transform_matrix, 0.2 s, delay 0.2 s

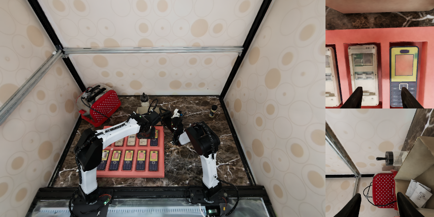R 467 -54 138, 85 52 0, -1 0 -100, 56. L 314 31 92, 29 0 -96, -4 -100 -1, 55. Camera -129 -55 885, 64 -1 -77, -1 -100 0
right matrix: 0.522 -0.006 0.853 0.467 -0.853 0.004 0.522 -0.054 -0.007 -1.000 -0.003 0.138; gripper: 0.056
left matrix: 0.957 -0.045 0.286 0.314 -0.045 -0.999 -0.004 0.031 0.286 -0.009 -0.958 0.092; gripper: 0.055

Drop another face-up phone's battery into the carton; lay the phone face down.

right matrix: 0.523 -0.001 0.852 0.467 -0.852 0.007 0.523 -0.054 -0.006 -1.000 0.002 0.140
left matrix: 0.955 -0.012 0.297 0.316 -0.010 -1.000 -0.008 0.008 0.297 0.005 -0.955 0.095; gripper: 0.061
